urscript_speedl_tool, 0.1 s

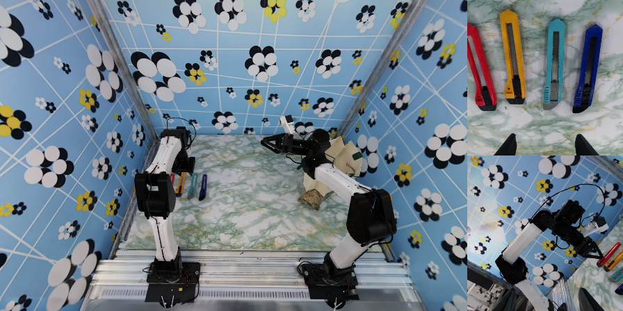R 123 526 503, -99 -10 12, -1 83 55, 52. L -223 751 507, -1 100 -1, 100 1 -2, 49. Camera 885, 0 77 64, 100 0 0

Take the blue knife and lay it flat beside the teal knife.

halt
